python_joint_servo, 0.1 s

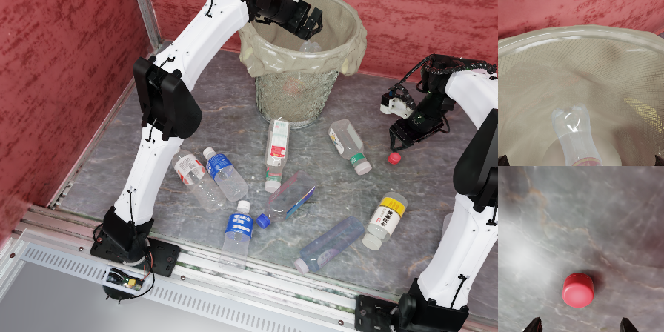R joints 3 124 105 -69 -2 -40, 427 -279 66, 4 2 -100, 68 -73 1, 49. L joints -22 137 152 -51 11 6, 567 41 278, 66 -47 -58, -57 -82 2, 91. Camera -120 2 701, 51 13 -85, 25 -97 0
right.servo_j([0.052, 2.170, 1.841, -1.199, -0.027, -0.705])
right.gripper.move(0.049)
left.servo_j([-0.379, 2.383, 2.654, -0.895, 0.190, 0.106])
left.gripper.move(0.091)

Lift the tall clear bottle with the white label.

right.servo_j([0.066, 2.092, 1.856, -1.272, -0.092, -0.646])
right.gripper.move(0.050)
left.servo_j([-0.350, 2.254, 2.572, -0.976, 0.285, 0.237])
